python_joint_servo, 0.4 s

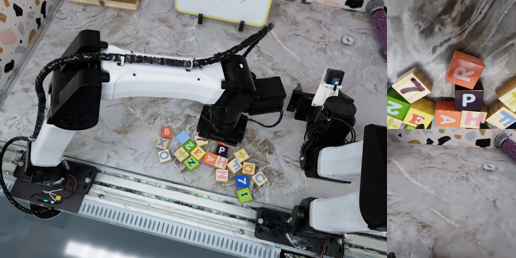R joints 3 86 9 58 5 -3, 347 -300 82, 95 -3 -32, -1 -100 8, 94. L joints -67 124 105 -71 0 -64, 163 -76 67, -1 2 -100, -5 -100 -2, 40. Camera -103 -76 697, 40 9 -91, 23 -97 0
right.servo_j([0.053, 1.505, 0.165, 1.018, 0.080, -0.051])
right.gripper.move(0.094)
left.servo_j([-1.176, 2.168, 1.826, -1.244, -0.002, -1.124])
left.gripper.move(0.040)

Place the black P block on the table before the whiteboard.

left.servo_j([-1.200, 2.201, 1.819, -1.202, -0.003, -1.153])
